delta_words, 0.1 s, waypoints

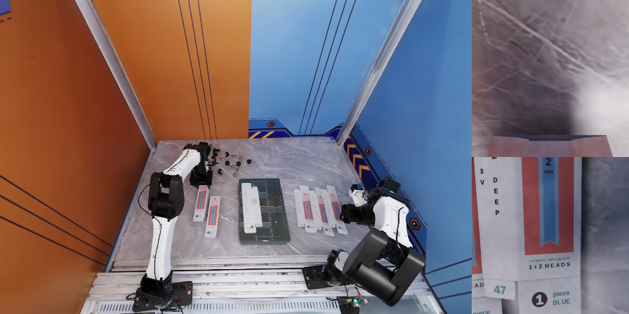R 438 753 339, -1 97 26, 99 4 -12, 69. L -183 806 537, 0 100 -5, 100 -1 -3, 48. Camera 847, -2 74 67, 100 3 0

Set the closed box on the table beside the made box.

R left 8 down 10 near 3 ccw 2 tipleft 3 open 1 L right 1 down 8 near 10 tipnear 2 close 12
